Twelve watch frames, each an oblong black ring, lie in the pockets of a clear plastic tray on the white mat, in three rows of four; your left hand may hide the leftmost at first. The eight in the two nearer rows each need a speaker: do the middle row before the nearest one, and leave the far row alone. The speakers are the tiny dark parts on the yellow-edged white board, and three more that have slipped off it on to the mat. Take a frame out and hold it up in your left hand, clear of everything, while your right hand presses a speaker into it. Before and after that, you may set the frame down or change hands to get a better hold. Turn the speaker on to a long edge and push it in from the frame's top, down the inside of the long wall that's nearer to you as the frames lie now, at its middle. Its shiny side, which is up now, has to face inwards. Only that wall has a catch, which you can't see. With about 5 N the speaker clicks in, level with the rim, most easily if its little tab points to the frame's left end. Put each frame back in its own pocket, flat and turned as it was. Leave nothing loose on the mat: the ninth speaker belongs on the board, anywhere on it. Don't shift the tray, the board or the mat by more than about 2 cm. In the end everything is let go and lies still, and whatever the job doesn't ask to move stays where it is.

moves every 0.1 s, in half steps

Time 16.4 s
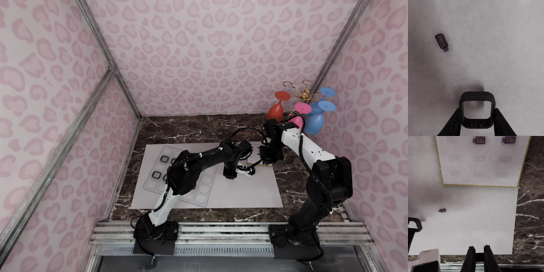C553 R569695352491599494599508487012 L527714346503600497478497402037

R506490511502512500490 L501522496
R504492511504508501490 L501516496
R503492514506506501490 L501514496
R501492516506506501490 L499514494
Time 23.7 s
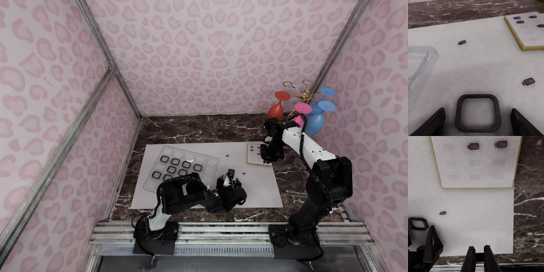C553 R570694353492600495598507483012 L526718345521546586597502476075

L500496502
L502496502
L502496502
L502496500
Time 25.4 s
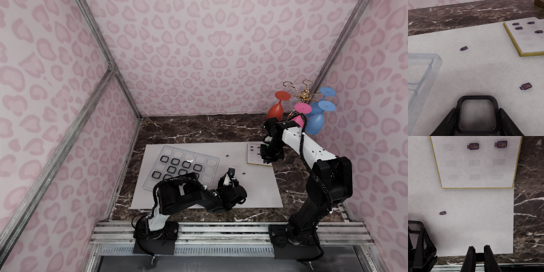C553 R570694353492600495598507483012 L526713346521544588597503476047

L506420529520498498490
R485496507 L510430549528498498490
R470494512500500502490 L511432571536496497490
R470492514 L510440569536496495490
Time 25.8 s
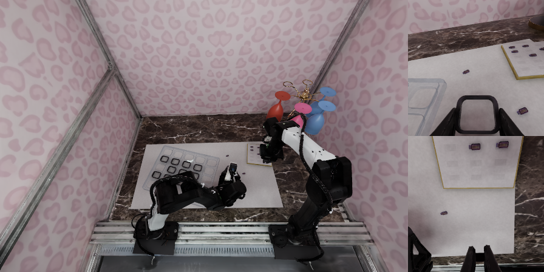C553 R568693354492600496598508484012 L527704352520532593597506477047

R448488525 L512452569538496496490
R431486531501502504490 L515454562540498496490
R431488531 L518454557538500494490
R428488527 L513454550533500493490
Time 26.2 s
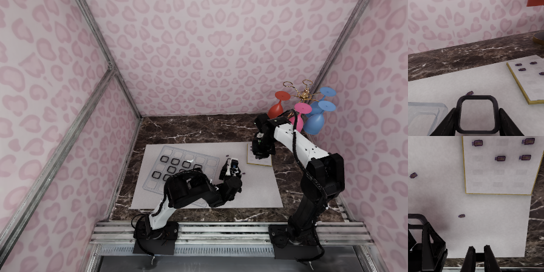C553 R559690359491600500599509485012 L528702361519517597597512479047

R426488526496504501490 L511452541531500491490
R418486529495504503490 L513456534531500491490
R439494519494504501490 L511466524523502493490
R440494517494504501490 L508474517515502495490
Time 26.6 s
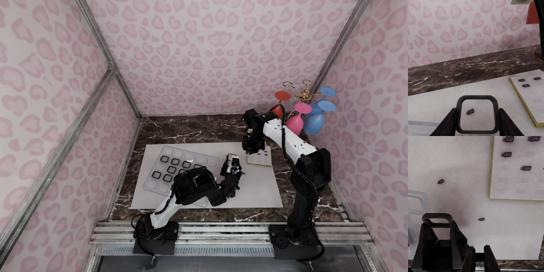C553 R548687364490599501598510486012 L530699365518505598597513482047

R436494516492504502490 L504478509509502494490
R425492522494504501490 L506482507507504494490
R422502516494502501490 L506488507505504495490
R432510508494502501490 L506492507
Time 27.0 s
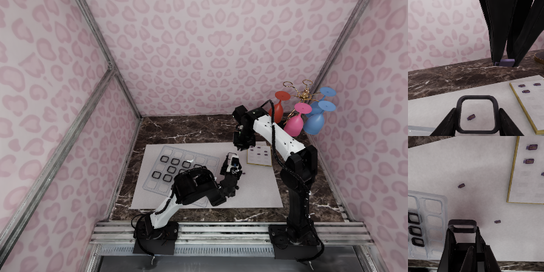C553 R537685368488599502598512486012 L529697365518502598598512482047

R444514504492504502490 L504498507
R462512502494504501490 L505502505
R473522498494504501490 L504502501
R482530492494502501490 L506500499
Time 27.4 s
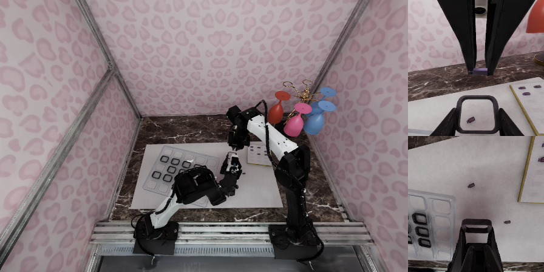C553 R532686368488599502598512485012 L530697366518501598598511482047

R481536490
R481536490
R479524496
R481518498
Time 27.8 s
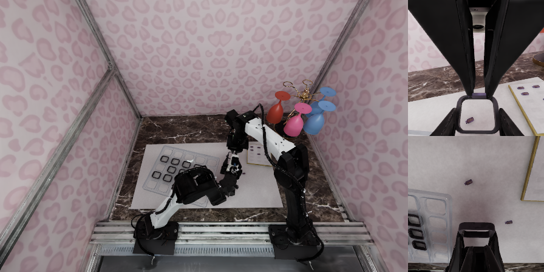C553 R531691367490599499598510485012 L530696366519501598598511481047

R483518497
R484520493
R485512495
R485500497503500505490
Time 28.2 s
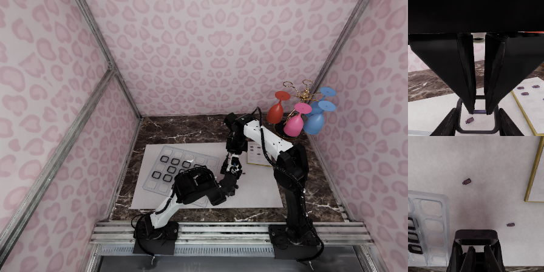C553 R531695366490600498598509485012 L530696366519501598598511481047

R486492501503500505490
R488490501503500505490
R488488501503500505490
R488488501503500505490
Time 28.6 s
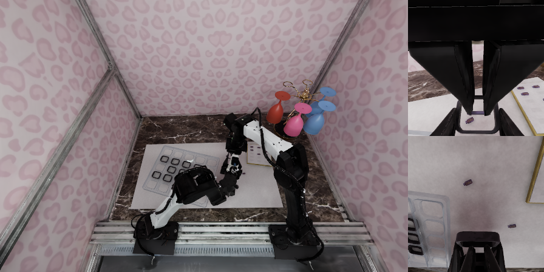C553 R530695366490599499598510485012 L530696366519501598598511481047

R489488498
R491490498
R496494499
hold
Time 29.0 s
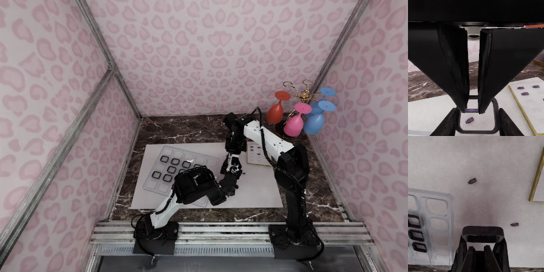C553 R529694366488599499598512485012 L530696366519501598598511481047

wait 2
R504506501498502498490
R510510500495502497490
R510510500495502497490
R510510500
R508510498
R508510498
R505510497
R504508499
R504508499
R504508499
R502508502
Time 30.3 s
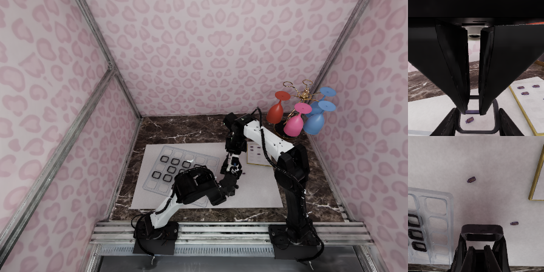C553 R529694365488599499598511485012 L530697366519501598598511481047

R502508502
R502506502
hold
hold
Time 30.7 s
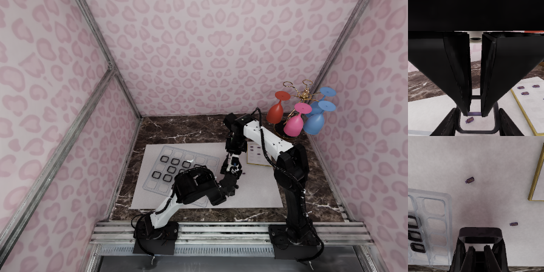C553 R529695365489599498598511484012 L530697366519501598598511481047

hold
R500510500498500498490
R500520500495500497490
R500524500
R500520500495500497490
R500514500
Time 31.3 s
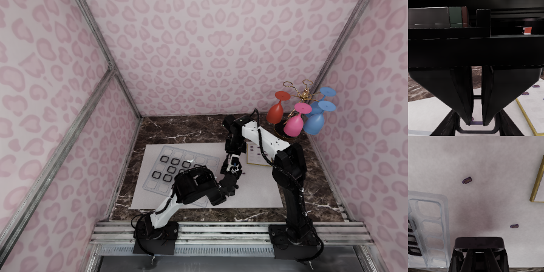C553 R529698365490599495598509484012 L530697366519501598597511481047

R500512500498500498490
R500514500
R502516500497500496490
R502518502
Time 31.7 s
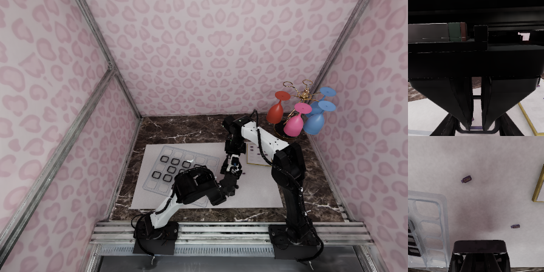C553 R529699364491599493598508484012 L530697366519501598597512481047

R502518502497500496490
R502518502
R502520502
R501518506 L498494500
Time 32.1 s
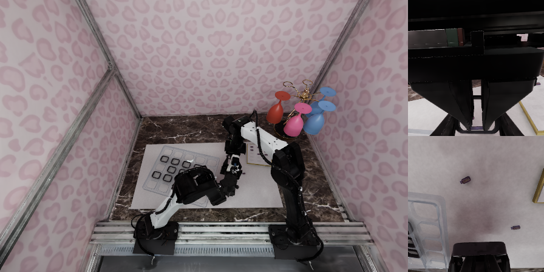C553 R529700365491599493598508484012 L530697366519502598597513481047

R502520512502500498490 L500494500
R502520518504500499490 L500494500
R501518516 L500494500
R501522516 L500494500
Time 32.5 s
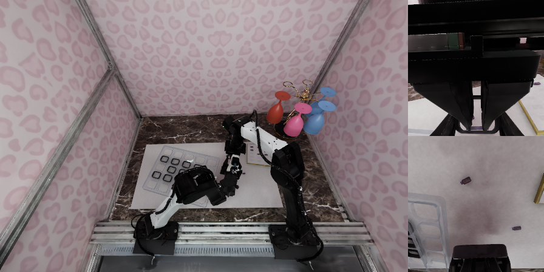C553 R529701365490599492598508483012 L530698366519502598597513481047

R502524518 L500494500
R501524516 L498494500
R503520514 L498496500
R503518514 L500496500
R503518514 L500496500
R503518514 L500496500
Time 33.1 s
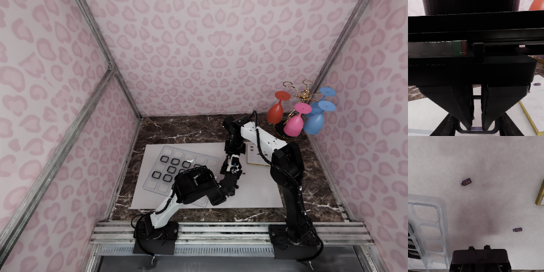C553 R529701365490599492598509483012 L530697366519502598597512481047

R503518514 L500496500
R505516513 L500494500
R506514511 L500492500
R508512509 L502490498
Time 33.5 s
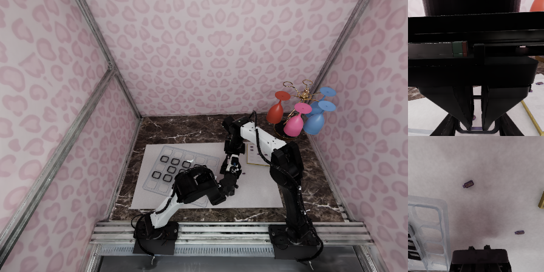C553 R528702366489599492598510484012 L529698367518502598597513481047

R508510507 L502490498
R508510507 L502490498
R508510507 L502490498
R508510507 L502490498
R508510507 L502490498
R508510507 L502490498
R508510507 L502490498
R508510507 L502492498
R508510507 L502492498
R508500498501500496514 L502492498
R508490490501500494510 L502492500
R508490490501500494507 L502492500
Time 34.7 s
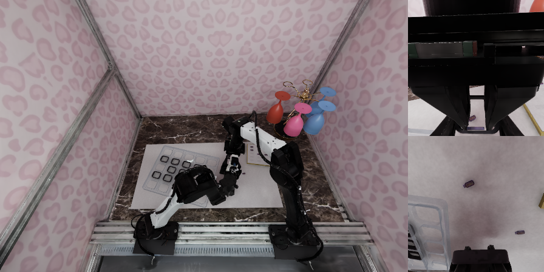C553 R528702366489599492598510484020 L529698367519502598597513481047

R509492492 L502492500
R509492492 L502492500
R509492492 L502494500
R509492492 L502494500
R508482490503502495500 L502494500
R508470488 L502494500
R506452491508502500500 L502494500
R507434492513500503500 L500494500
